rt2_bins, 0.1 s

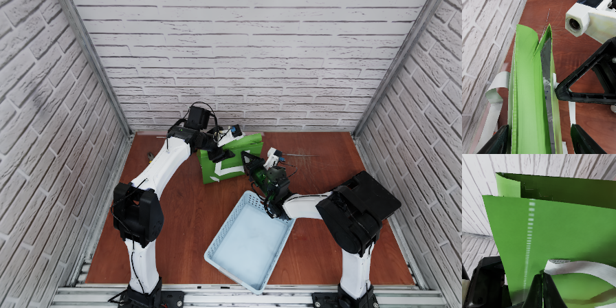R 453 10 195, 85 53 5, 12 -9 -99, 0. L 467 65 221, 38 -64 -66, -92 -24 -30, 61. Camera -103 59 886, 63 0 -78, 1 -100 1

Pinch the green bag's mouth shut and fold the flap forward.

0 130 129 128 128 128 128 255 125 127 127 128 128 128 74
